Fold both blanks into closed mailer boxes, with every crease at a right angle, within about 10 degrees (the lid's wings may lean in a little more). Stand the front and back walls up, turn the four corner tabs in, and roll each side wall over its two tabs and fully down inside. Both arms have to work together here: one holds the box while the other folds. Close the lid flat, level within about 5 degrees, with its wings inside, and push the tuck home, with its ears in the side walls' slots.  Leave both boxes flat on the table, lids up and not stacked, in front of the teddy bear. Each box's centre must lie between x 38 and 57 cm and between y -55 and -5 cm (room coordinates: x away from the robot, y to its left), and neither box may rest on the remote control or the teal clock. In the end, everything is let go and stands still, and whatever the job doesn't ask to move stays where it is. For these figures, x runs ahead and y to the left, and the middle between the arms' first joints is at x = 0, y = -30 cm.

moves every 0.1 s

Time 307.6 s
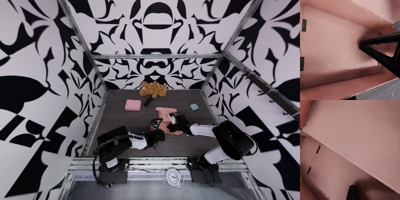C551 R538694333448579532584541536000 L528690318555568549581442490000

R504506493496500498500 L503493505
R504506493496500498500 L501495503
R504506493496500498500 L499497502
R504506494496500498500 L499498502
R504506494496500498500 L499499502
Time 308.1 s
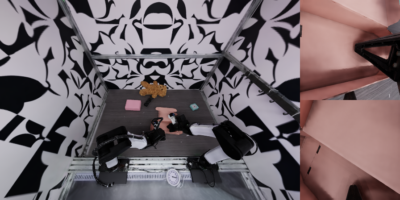C551 R538694333448579532584541536000 L528689319556567549580441489000

R504506494496500498500
R504506493496500498500
R504506493496500498500 L494503492499498503500
R504506493496500498500 L489505483498498505500
R504506493496500498500 L482498477494500510500
R504506493496500498500 L475494472489502515500
R504506493496500498500 L469487478485505519500
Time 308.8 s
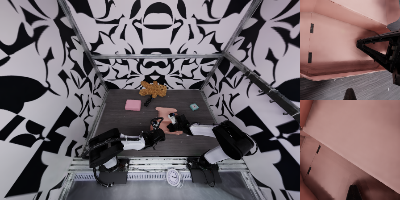C551 R538694333448579532584541536000 L524683316551571548584446491000

R504506494496500498500 L467481485481507520500
R504506494496500498500 L466492498479514521500
R504506494496500498500 L461507510477520522500
R504506493496500498500 L462519524478518521500
R504506493496500498500 L468521532479514518500
